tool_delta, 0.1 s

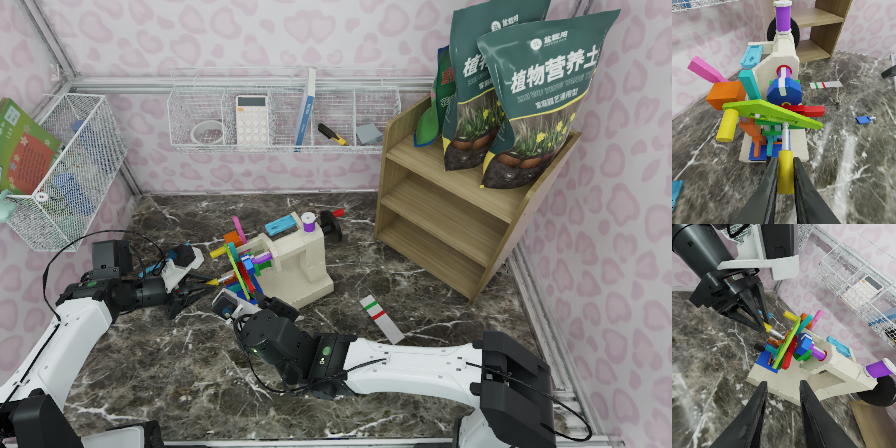R -165 651 350, -54 36 76, 62 -44 65, 34. L -272 693 417, 75 50 44, 49 2 -87, 13. Camera 879, -1 77 64, 100 1 0

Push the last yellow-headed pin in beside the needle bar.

R490494500490504527500 L495499503500499497487
